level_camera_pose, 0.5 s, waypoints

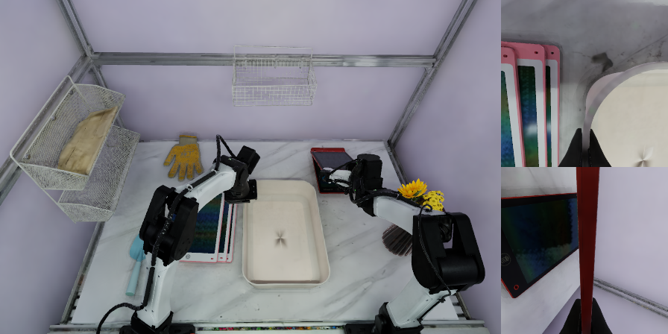R 351 753 613, 10 51 86, 0 -86 51, 5. L -12 825 535, 13 96 23, 99 -14 1, 4. Camera 895, 1 77 63, 100 -1 0
R588688403510551586500414551005 L497706384513596523599486501004

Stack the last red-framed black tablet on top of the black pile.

R590697411501548588499412548005 L496707384512597522599487501000
